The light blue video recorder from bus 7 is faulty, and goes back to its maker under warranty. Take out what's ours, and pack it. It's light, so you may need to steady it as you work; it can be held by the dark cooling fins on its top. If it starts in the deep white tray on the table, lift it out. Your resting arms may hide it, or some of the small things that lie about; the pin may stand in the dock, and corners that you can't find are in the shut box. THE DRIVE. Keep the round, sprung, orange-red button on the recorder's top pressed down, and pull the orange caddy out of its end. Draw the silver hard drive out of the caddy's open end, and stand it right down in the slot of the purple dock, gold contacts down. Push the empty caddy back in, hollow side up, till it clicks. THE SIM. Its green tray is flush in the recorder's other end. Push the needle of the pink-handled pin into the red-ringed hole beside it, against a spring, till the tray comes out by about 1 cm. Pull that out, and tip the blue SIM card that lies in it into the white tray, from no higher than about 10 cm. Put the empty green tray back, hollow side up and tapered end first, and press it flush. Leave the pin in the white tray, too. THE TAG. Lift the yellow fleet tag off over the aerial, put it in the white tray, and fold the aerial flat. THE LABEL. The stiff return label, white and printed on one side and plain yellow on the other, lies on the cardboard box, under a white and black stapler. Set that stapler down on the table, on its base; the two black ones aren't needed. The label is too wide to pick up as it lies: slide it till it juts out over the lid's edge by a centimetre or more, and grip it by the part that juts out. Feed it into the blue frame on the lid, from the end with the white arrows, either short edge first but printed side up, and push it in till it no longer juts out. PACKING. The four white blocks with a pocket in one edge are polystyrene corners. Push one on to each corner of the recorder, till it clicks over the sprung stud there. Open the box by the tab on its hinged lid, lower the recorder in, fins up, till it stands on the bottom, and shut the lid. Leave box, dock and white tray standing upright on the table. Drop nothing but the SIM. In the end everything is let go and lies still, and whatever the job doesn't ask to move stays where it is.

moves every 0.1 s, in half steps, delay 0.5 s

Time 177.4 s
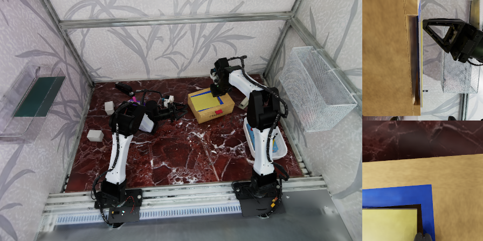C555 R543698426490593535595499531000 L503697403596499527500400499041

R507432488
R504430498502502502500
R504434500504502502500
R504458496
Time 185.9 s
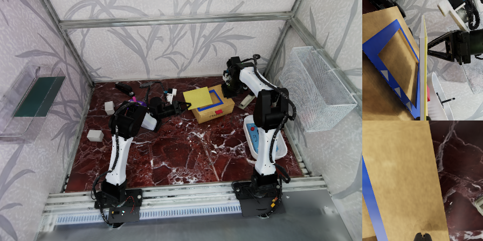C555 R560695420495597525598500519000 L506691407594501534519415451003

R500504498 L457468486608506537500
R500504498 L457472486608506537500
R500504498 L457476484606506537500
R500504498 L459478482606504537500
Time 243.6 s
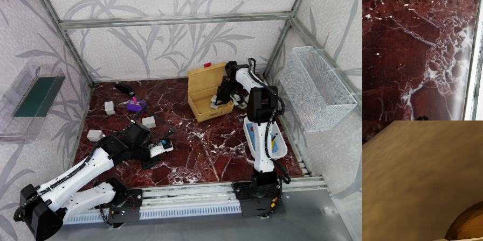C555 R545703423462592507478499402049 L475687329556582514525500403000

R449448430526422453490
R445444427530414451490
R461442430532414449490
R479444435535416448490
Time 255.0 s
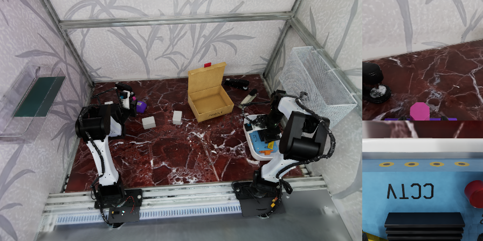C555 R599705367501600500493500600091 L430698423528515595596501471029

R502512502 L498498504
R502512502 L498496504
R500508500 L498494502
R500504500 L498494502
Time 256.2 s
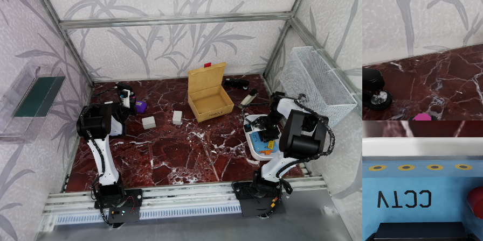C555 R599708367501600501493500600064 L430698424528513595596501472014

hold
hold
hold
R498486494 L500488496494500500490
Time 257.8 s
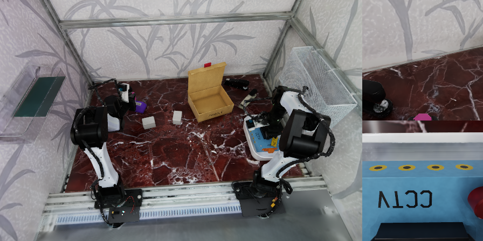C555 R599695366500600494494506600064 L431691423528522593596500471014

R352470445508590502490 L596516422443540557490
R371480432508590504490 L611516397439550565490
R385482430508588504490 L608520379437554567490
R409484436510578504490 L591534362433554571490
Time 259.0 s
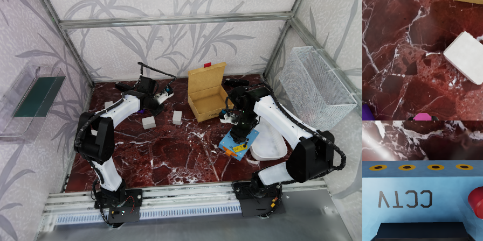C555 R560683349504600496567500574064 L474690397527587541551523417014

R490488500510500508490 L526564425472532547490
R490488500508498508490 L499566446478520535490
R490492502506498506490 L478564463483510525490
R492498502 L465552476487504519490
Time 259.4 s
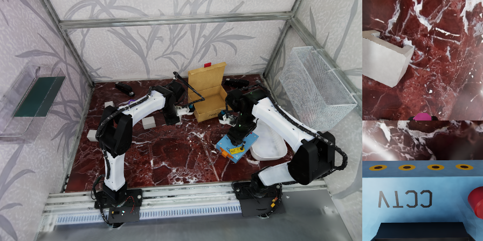C555 R559683348505600496572499569064 L489699379504599514518513403014

R494500502 L465550480489502516490
L465554476487502515490
L463558474487500515490
L465548476487500515490
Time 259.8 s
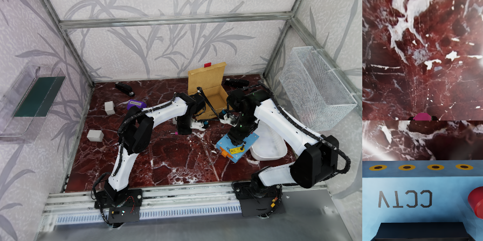C555 R559681347502600499573499569064 L497708372491599506503506400014

L467536478487500513490
L469526480489500512490
L469522478489500512490
L467520476487500513518
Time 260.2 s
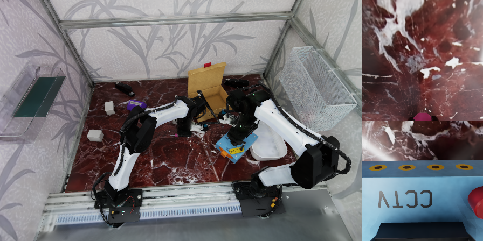C555 R558681347502600499572500569064 L496712371489599505502506400014

L467520476487500513518
L469516478489500512515
L475514483492502510500
L483508487494502508500
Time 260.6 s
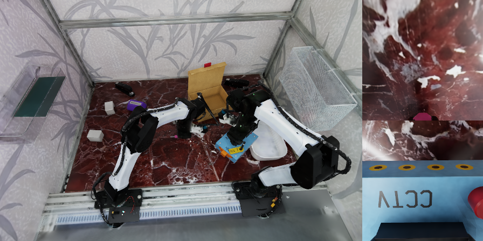C555 R558681347501600500572499569064 L496714371489599505502506400014

L494502494
L490498492496500504500
L487496485494500506500
L495472488496498504500
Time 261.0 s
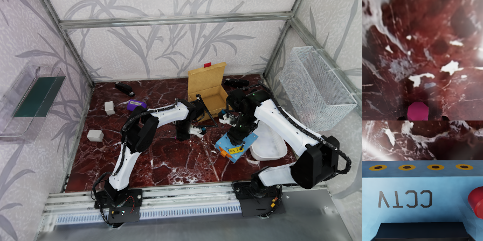C555 R558681347501600500572499569064 L493716369485599502502502400031

L502448492
L514428501
L526414509504500494500
L526422509506498492500
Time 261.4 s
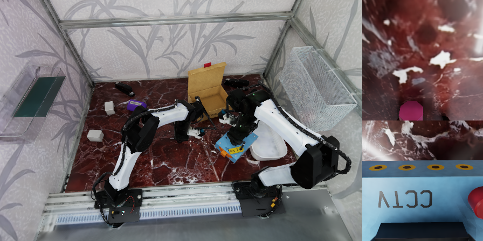C555 R558681347501600500572499569064 L491717368482598499502500400031

L522434505506498494500
L518452501504498494500
L516464501504498494500
L514476499504498494500
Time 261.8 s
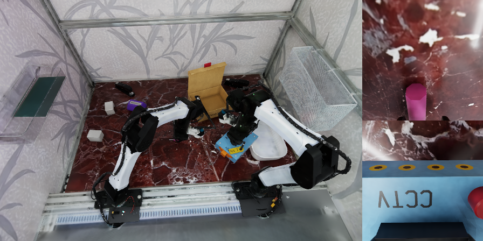C555 R558681347501600500572499569064 L492710368481598498502498400031

L514478501504498494500
L516480501504498494500
L516478503504498494500
L516482503504498494500
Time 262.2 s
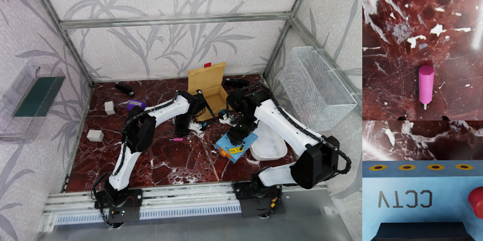C555 R558681347501600500572499569064 L493705369481598498502499400031

L510486502504500496500
L504492500
L502492500
L502492502
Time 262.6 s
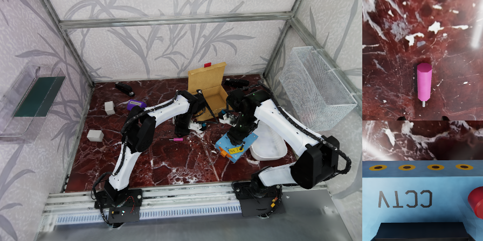C555 R558681347501600500572499569064 L493704369481598499502499400031

L502494502
L502494502
L502494502
L502494502
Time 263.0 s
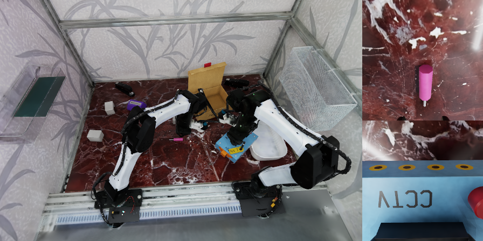C555 R558681347501600500572499569064 L494703369482598500502500400031

L502494502
L502494500
L500496500
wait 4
R502500498498510500490 L468504496496474504500
R502500498498518500490 L436506493494450508500
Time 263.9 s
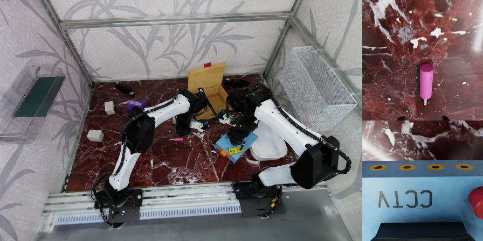C555 R558681347501600500572499569064 L494702369483598500502501400031

R472492505500532502490 L396508491489428512500
R443486511500542502490 L362514489483412515500
R397484517502548504490 L355510483483406513494
R367486522504554506490 L359508473485404513494
R353504509506556508490 L372492456490408504491
R350520499506558508490 L380480446496412498495
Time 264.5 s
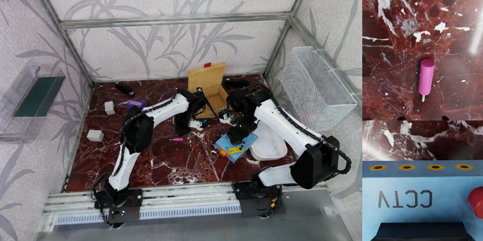C555 R558681347501600500577499564064 L489701369481598497518501402031

R359538481504556508490 L401456431513428481490
R367546472502554508490 L421440426529444469492
R383552466502546510490 L459430430548472460491
R396552465504540510490 L489428445560492455495
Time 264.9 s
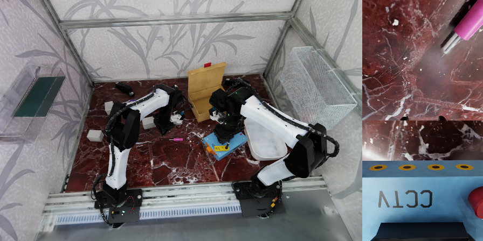C555 R539680348502600500586499550064 L465701368481597483562498421023

R417552472504530510490 L514442467560508459490
R437556477504522506490 L521454483554514463494
R471556489500516502490 L520464503544512468500
R494556494498510496490 L515468513537508470500
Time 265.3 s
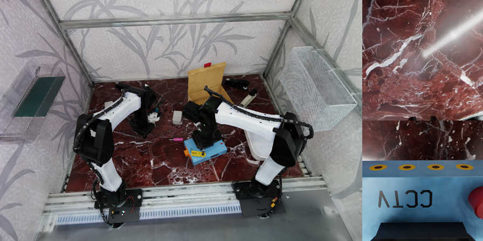C555 R519689341502600499595498533064 L448689355498600493583498445010

R502536500500508498490 L505474522527500475500
R500520504 L497480528521494481500
R494508508 L499494530513496487500
R490506508502502504490 L505506526506500492500
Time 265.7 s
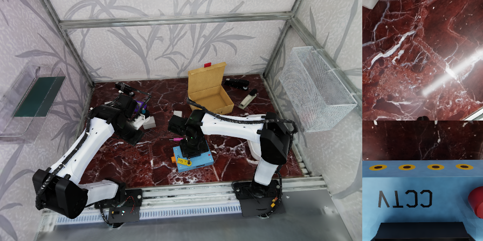C555 R508697336500600500597500523064 L448676347517595525581500442000

R494514508 L511510523504504494500
R496522506 L511512521502504496500
R498530504 L509512520
R500534504 L509512520
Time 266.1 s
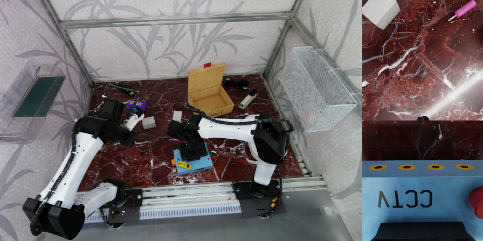C555 R508701335501600499598500520064 L446671347525589538584500445000

R502534502500500498490 L507510518
R504534502 L505506516
R504526502 L502500510
R502518502 L500500504
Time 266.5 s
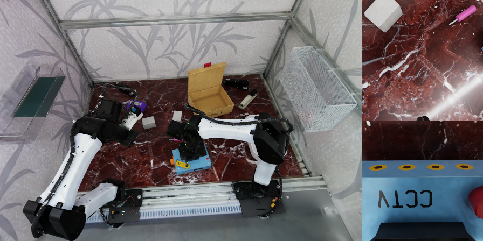C555 R508703336499600500598501520064 L447671347526589538583499445000

R498510504
R498508504
R500508504500500498518
R502508502500500496518
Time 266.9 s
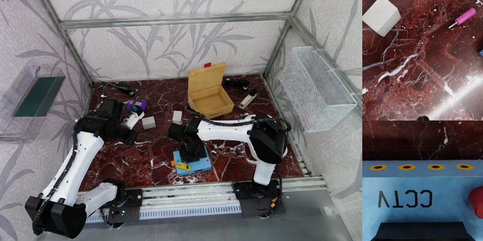C555 R509707335500600499598500520064 L448672350528588538583499444000

R502506502500500498517
R502506502
R502506502
R502506502
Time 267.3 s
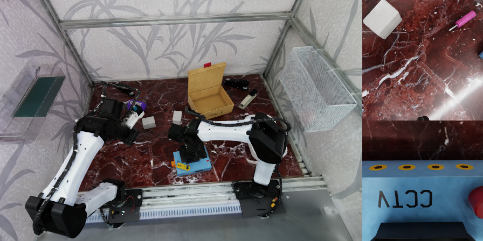C555 R508707335500600500598500520064 L448672350528588539583499444000

R510504498498500494500
R520502493496500490500
R516476495496500492500
R510450498498500496500
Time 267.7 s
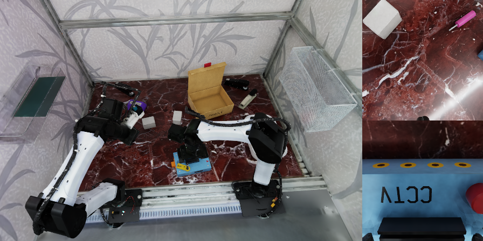C555 R508707335500600500598500520081 L448672350528588539583499444000

R500436504500500500500
R494432506504500504500
R498448502
R506464500
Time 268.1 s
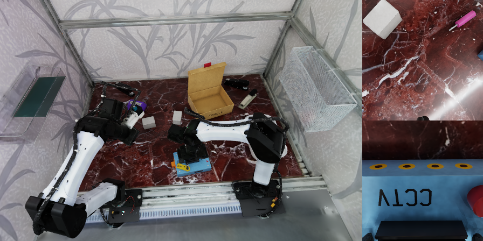C555 R509708335502600499598499520081 L448672350528588539583499444000

R508474498
R506476500
R504476502
R502476502
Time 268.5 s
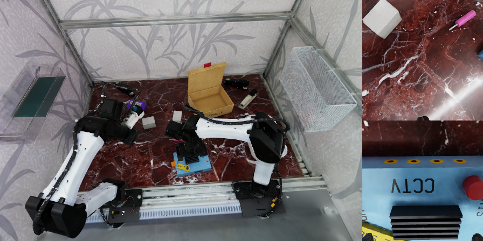C555 R507701336501600499598499520081 L448672350528588538583499444000

R502480502
R500486502
R502496502
hold
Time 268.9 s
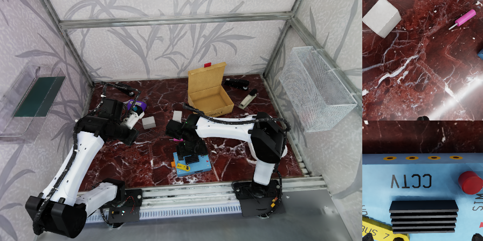C555 R508701336502600498598498520081 L447672350528588538583499444000

hold
hold
hold
R496484494498470498491 L513488489500510498500
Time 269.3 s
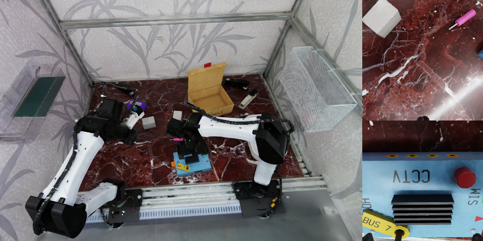C555 R508698336501600500598499520081 L447672350528588538583499444000

R493468486496440494491 L527476475498522498500
R475452481496416496480 L535462472500528496500
R461454476498402498485 L539446476506530494500
R457476470498398496478 L535444486508526494500
R459496468500398494486 L531450487508522494500
R461516470500406494487 L522464493506516496500
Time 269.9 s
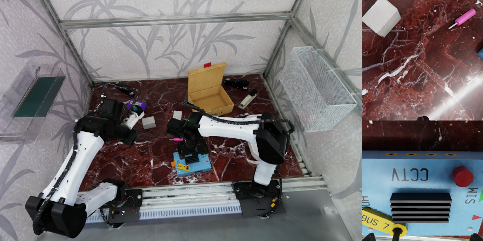C555 R508695336501600500596499528073 L448673348528589536582498442000

R461526472500412496494 L516474497504512496500
R465542478500430496500 L512480501504508496500
R467554480500444498500 L510480500504506496500
R481562485498462496500 L510478502506506496500
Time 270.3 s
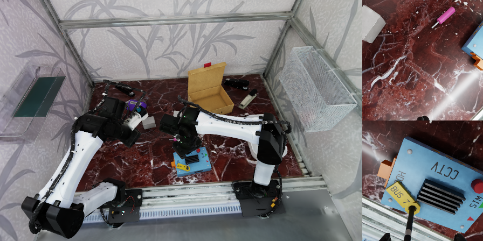C555 R500687333497600501573501568045 L452667345533588534574498433000

R497570488496476494500 L510478502506504496500
R504558490496488492500 L510482502504504496500
R500544492496492494500 L506490502
R496530494498494498500 L504496502
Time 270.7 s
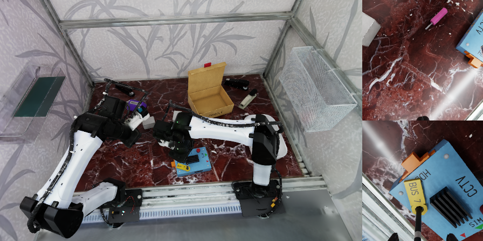C555 R496690329498600501544500590039 L453666345534588533572498431000

R496526494498496498500
R500526492498496496500
R500524492496496496500
R502522492496496496500
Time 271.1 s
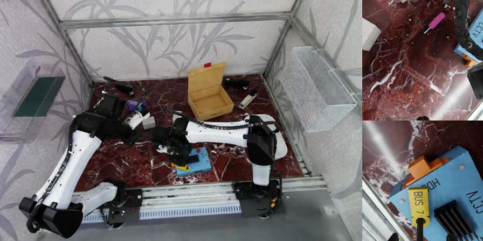C555 R496695329499600501537500593039 L454664345536587534571498430000

R502516494
R500508496
hold
hold
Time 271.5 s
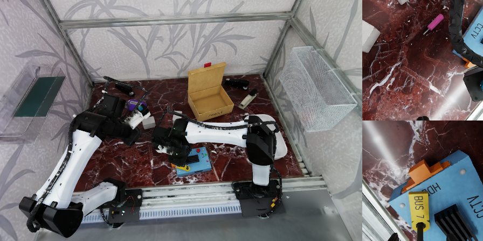C555 R495696329499600501536500593039 L454664345537587534571498429000

hold
hold
R496518500500498502500
R492536502500494504500
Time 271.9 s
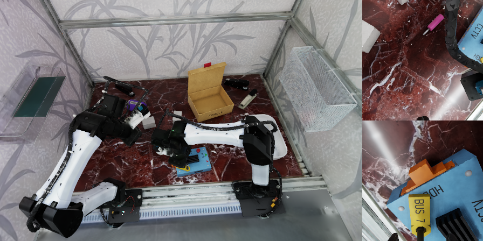C555 R495698328500600500534499594039 L454664345537587534571498429000

R492546500500494502500
R490544500
R492534500
R498530500500498502500
R500518500
R496508500
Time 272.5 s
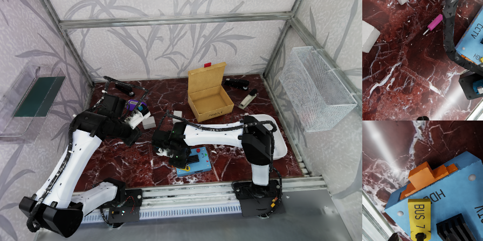C555 R496703328501600500533499595039 L454664345537587534571498429000

R496502500
hold
hold
hold
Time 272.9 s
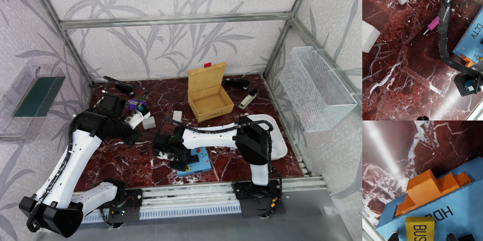C555 R496708328501600500531499595039 L454664345537587534571498429000

hold
hold
R500500500500502500495
R500500500500500500495
R500500500500502500492
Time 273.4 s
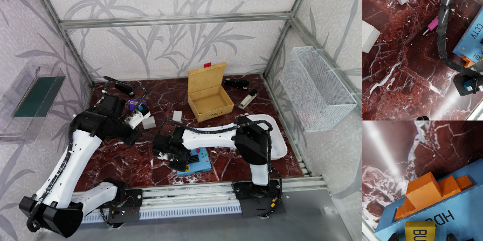C555 R495708328501600500531499595039 L454664345537587534571498429000

R502500500500502498492
R502500500500500498492
R502500500500500498492
R502498500500500500492
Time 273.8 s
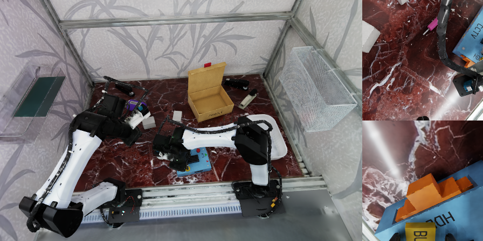C555 R495708328500600500531500595034 L454664345537587534571498429000

R502498500500500500492
R502498500500502500492
R502498500500500500495
R502498500500500500506
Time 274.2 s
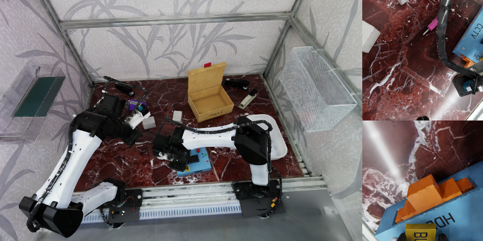C555 R495709328500600500531500595023 L454664345537587534571498429000

hold
hold
hold
hold
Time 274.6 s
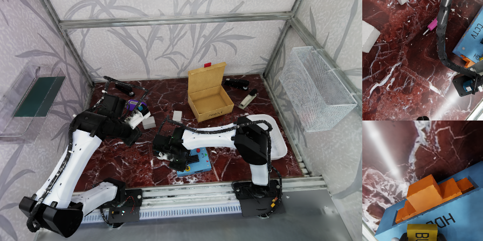C555 R495709328500600500531500595022 L454664345537587534571498429000

R508486498498500496500
R516474495498500492500
R514454497498500494500
R510436498
R508422498
R506412500
R498404502502500504500
R488402505504500508500
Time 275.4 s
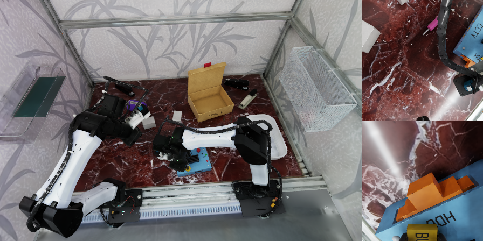C555 R496708328502600499531500595022 L454664345537587534571498429000

R490422510504500508500
R497446512504500508500
R501462514504500506500
R501464516504500506500
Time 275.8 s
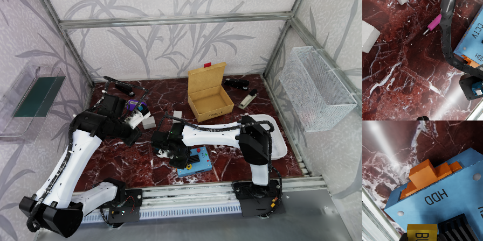C555 R497698328504600499531500595022 L454664345537587534571498429000

R499456522504498508500
R497452528504498510500
R492440542505500514500
R490432550507502516500
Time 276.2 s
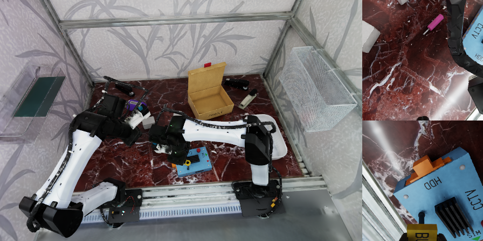C555 R495691328503600499531500595022 L454664345537587534571498429000

R492434552507502518500
R496444548507500514500
R502454542505498512500
R502454540505496512500
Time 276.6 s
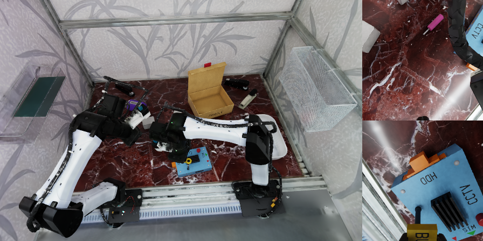C555 R496688330503600499531500595022 L454664345537587534571498429000

R503448554507494514500
R505440566509494516500
R517424599513496521500 L500496506504498500500
R532416622517500523500 L501492514508496498500
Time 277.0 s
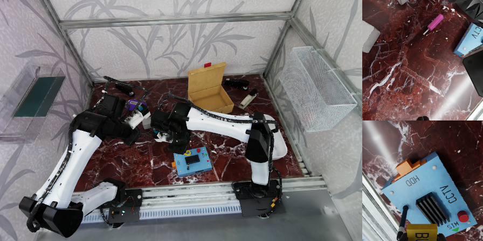C555 R496682337498600501533500594022 L454664345537587534571498429000

R554416637519502521500 L528508509510506496514
R570420635521500519500 L552526500512516497506
R586428626521498515500 L585560478510532496500
R596434619523498513500 L600588461506540498500
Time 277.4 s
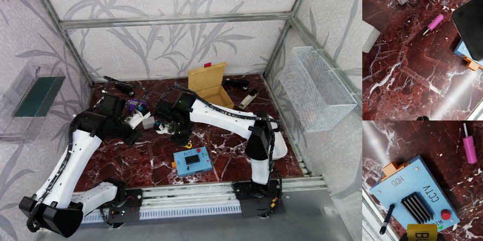C555 R497677346494600503533499594022 L454664345537587534571498429000

R609442607524498509500 L606598451504544498505
R617448602524498507500 L607594449506542496505
R626464588522498503500 L598588451506538496505
R632478580520498501500 L588586450504536498500
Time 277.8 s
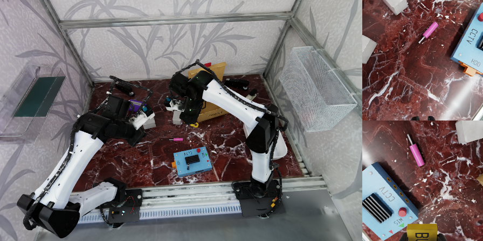C555 R508668369487599511539495592022 L462666344542585534562501422003

R639498563516498499500 L572576457502526500500
R640512551514498497500 L558568461502522500500
R639528533510498496500 L549548480502512500500
R637536521508498494500 L542532494500504500500
